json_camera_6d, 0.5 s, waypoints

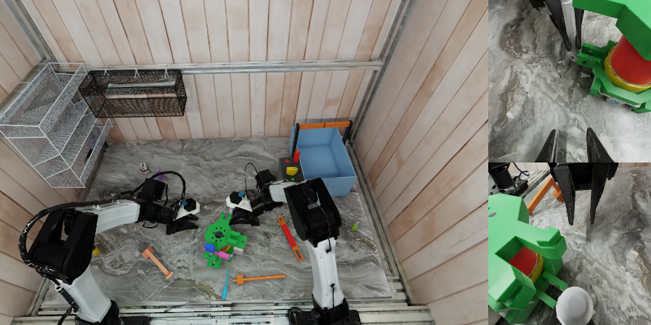R -46 205 940, -86 48 18, -22 -67 71, 12. L -173 210 932, 78 33 53, 10 77 -63, 28. Camera 903, -3 -63 -78
{"right": {"position": [-0.046, 0.205, 0.940], "rotation": [-0.460, -0.571, -0.680, -0.222, -0.667, 0.711], "gripper": 0.012}, "left": {"position": [-0.173, 0.210, 0.932], "rotation": [0.619, -0.540, -0.570, 0.096, 0.773, -0.627], "gripper": 0.028}}

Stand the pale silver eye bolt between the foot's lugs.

{"right": {"position": [-0.051, 0.199, 0.929], "rotation": [-0.446, -0.474, -0.759, -0.441, -0.622, 0.647], "gripper": 0.000}, "left": {"position": [-0.173, 0.210, 0.932], "rotation": [0.623, -0.536, -0.570, 0.091, 0.773, -0.628], "gripper": 0.029}}
